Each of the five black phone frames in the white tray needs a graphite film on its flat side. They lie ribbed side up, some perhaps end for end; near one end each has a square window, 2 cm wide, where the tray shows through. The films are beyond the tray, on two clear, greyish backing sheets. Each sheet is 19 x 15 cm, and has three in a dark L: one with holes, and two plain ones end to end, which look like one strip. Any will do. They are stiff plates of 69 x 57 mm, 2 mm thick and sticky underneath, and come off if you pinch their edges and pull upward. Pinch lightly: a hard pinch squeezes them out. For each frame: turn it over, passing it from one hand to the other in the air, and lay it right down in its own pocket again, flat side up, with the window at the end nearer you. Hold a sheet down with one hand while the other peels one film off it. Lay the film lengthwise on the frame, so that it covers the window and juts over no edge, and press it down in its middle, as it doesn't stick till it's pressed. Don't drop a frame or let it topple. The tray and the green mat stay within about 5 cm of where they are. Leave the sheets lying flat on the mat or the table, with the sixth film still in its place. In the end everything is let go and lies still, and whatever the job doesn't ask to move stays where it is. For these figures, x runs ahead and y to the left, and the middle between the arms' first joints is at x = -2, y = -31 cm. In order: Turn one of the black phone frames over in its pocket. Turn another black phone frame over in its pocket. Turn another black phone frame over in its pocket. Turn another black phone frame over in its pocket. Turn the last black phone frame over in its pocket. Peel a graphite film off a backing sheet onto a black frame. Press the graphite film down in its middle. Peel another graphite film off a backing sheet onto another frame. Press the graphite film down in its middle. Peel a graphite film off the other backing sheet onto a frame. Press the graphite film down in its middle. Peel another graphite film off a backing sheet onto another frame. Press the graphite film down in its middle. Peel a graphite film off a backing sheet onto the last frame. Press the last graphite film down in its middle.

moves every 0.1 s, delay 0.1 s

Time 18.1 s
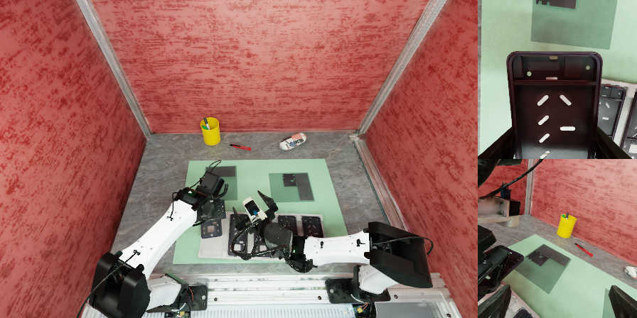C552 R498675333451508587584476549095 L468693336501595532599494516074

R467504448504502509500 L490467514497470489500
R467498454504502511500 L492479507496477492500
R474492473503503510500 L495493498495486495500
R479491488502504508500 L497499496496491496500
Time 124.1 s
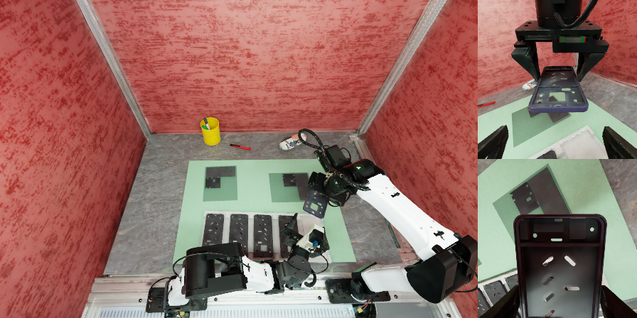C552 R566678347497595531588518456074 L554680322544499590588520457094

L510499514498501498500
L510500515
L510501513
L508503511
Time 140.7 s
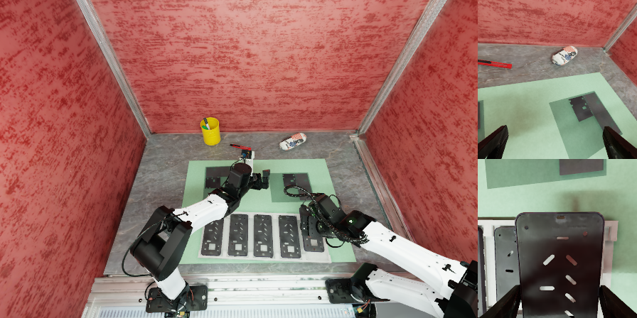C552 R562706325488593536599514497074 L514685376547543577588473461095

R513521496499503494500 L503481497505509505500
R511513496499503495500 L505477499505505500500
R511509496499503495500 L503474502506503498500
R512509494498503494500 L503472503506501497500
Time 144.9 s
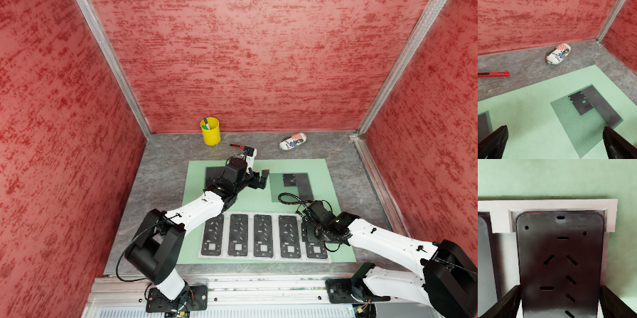C552 R566717323502596527600500494074 L514680375552543574585481451095

R501502497
R501502497
R501502497
R501502497
R501502497
R501502497499500499514 L504505498500503501494
R501502497499500499513 L509510496500506503494
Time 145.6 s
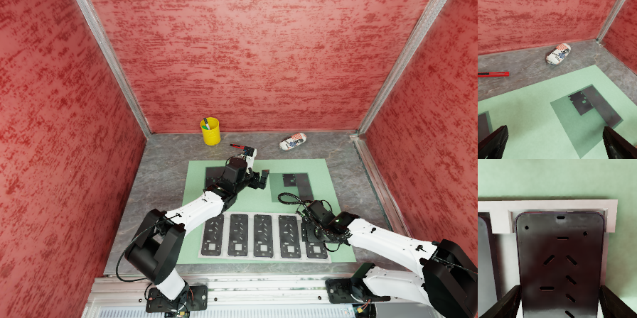C552 R566717323502596527600500494076 L514680375552543574585481451094

R501498498499500499509 L522523491501516508488
R501493498 L534534486501525511488
R501482499 L546543481502535515488
R500470501 L555546476504542517488
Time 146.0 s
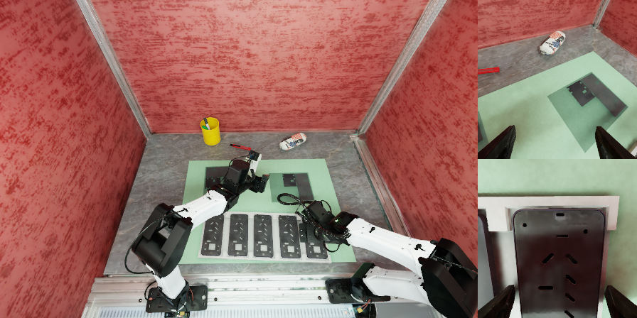C552 R566718322503597526600499494087 L519690374557549566579488440078

R498461503502500501494 L553541475504540516488
R500459502501500501494 L545538475504537514488
R503469507498500500488 L530533479502526510488
R506478514496499499488 L518530484501518506488
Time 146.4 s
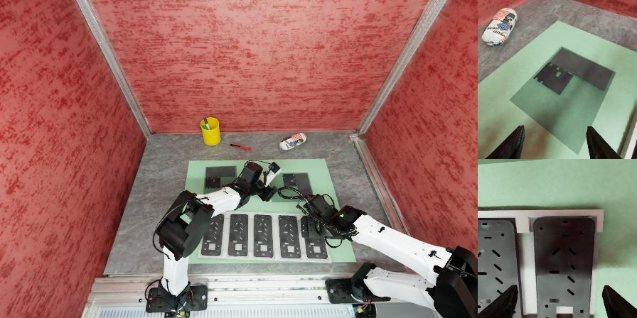C552 R565707324501596528600501494079 L533704370568558545554501416060

R506489534494498499490 L509526488500511503488
R505495549493496499500 L507522491500507501488
R502498564492494501500 L506514493500505499488
R499496572493492503500 L505509493500504499488
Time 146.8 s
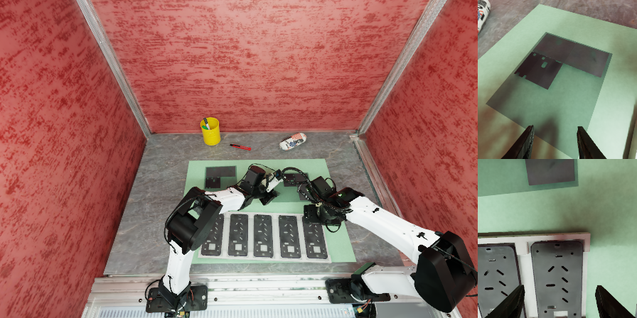C552 R567705335503598520600498491067 L535712368569561539546504411042

R498495574494491504500 L504506492499503499488
R499495572493491503500 L503505492499503499488
R500499557493492502500 L503506491498503500488
R501502544493493502500 L502507490498503500488
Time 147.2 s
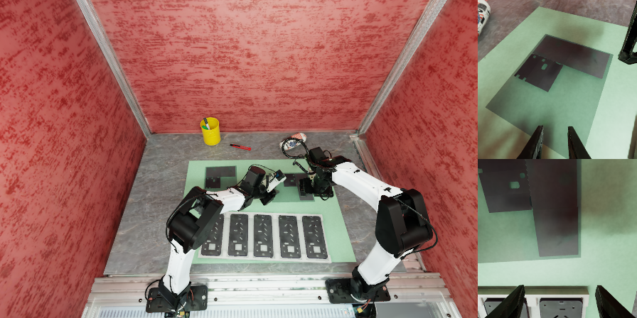C552 R567705362500599514600501494067 L536712368570559539545505411024

R502510521493494501500 L502507490497502500488
R502516508494495501500 L502507491497502500491
R502519499496496501500 L502504494498502500495
R501518498498497501500 L501501497
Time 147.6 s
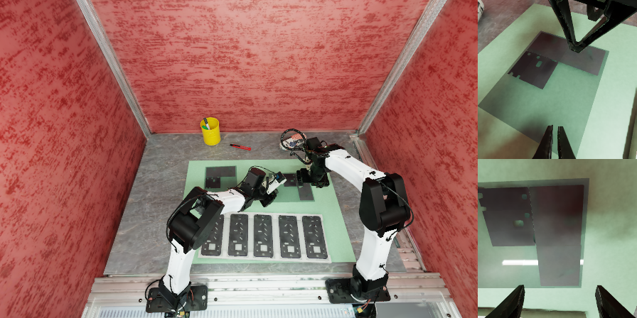C552 R567709371499600508600501499067 L537714366571560537543504410005

R502514499
R502511501
R502507502
R502505501
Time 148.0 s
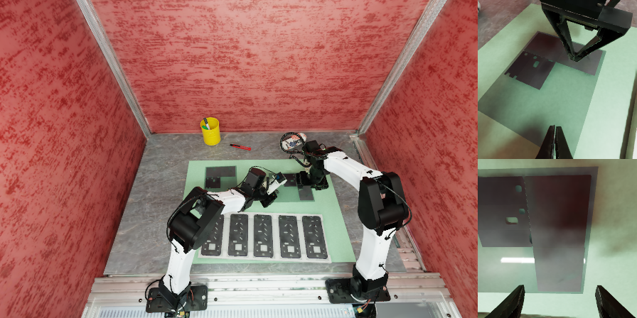C552 R567712370498600508600502499067 L537714366572560536542504410004

R502504500
R502504499
R502504499
R502504499
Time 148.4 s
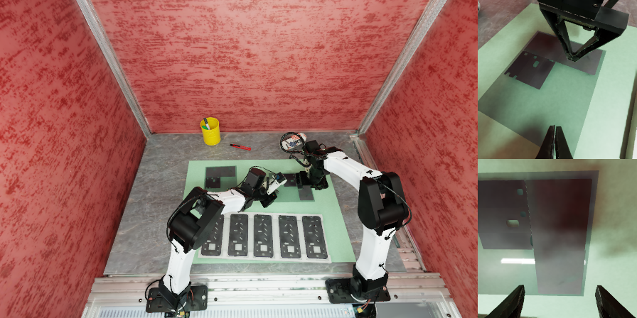C552 R567712371498600508600502500067 L537714366571560536542503410004

R502503499
hold
hold
hold
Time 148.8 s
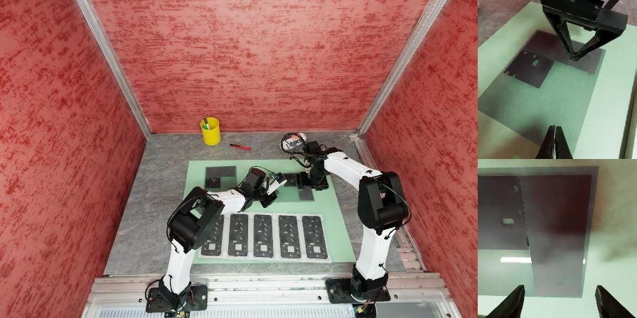C552 R568713370498600507600502500067 L537714366571561536542503410004

hold
R499502500 L500501500
R498505500499501500500 L501504499
R497508500 L501508498499500501500
R496509499498501500500 L501510497
R497506500 L501514497498500502500
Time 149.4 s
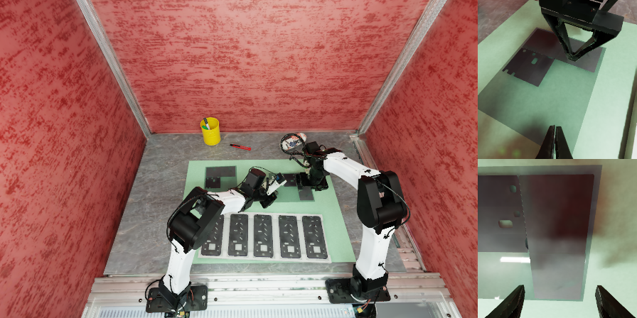C552 R568715371498600507600502500067 L536715365571561535542503409004

R497502500 L501517497497500502500
R497500500 L501514499
R497499500 L500512499
R497499500 L501509500499499501500
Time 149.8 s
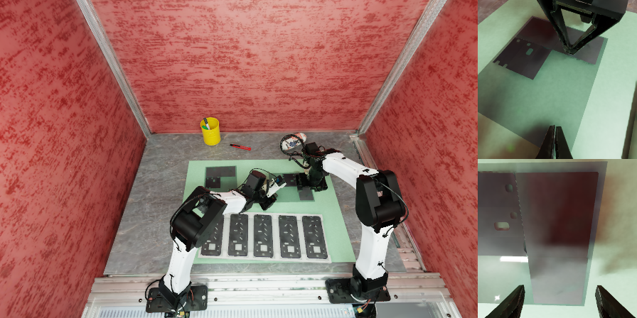C552 R568716371498600506600502500067 L536719364570563533542501409004

R498499500 L501508500
R498499501 L500510499
L499510498
L499509498
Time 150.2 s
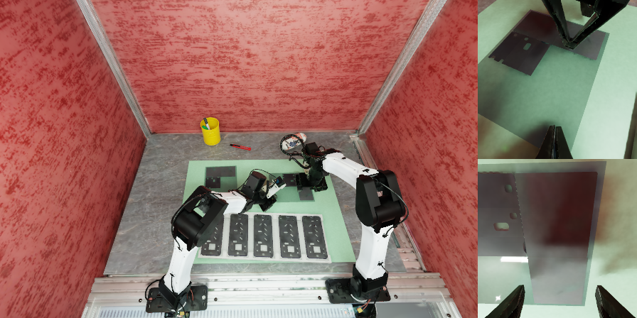C552 R568716371498600506600502499067 L536721364569564533542501409004

L500508499
L499508499
L499508499
L499508499
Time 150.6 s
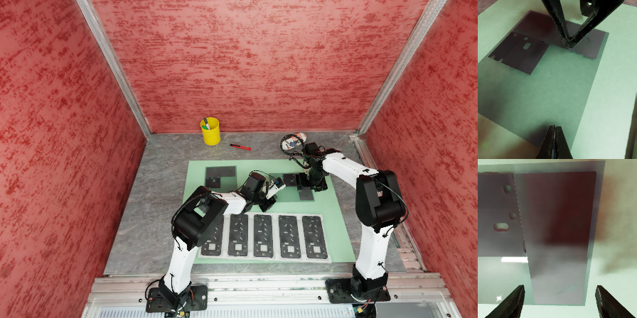C552 R568716371498600506600502499067 L536721364570563533542501409004

L499508499
L499508499
L499508499
L499508499
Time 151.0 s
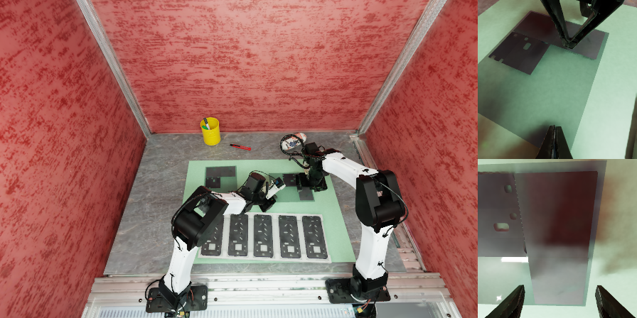C552 R567716371498600506600502499067 L536721364570563534542501409004

L499508499
L499508499
L499508499
R500501499 L499508499
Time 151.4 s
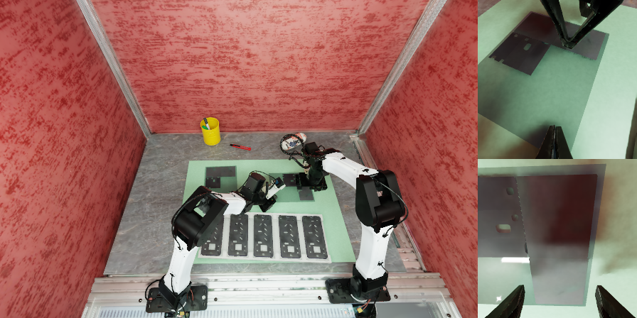C552 R567716371498600506600502499067 L536721364570563534542501409004

R499501498499499499500 L499508498
R499504497 L499508498
R499506496498499499500 L499507498
R501508496497500499500 L499507498
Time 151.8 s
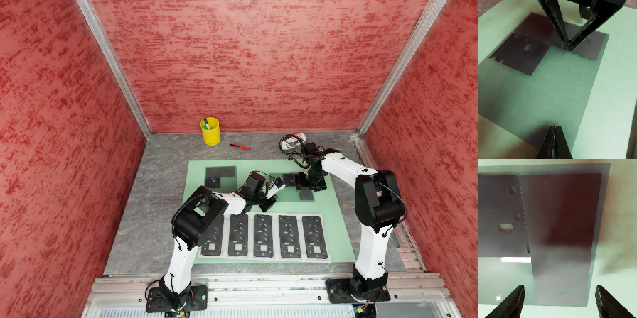C552 R567716371498600506600502500067 L536721364570562534542501409004

R502510495497500498500 L499507498
R502510495497500498500 L499507498
R502508496497500499500 L499507498
R503508496 L499507498
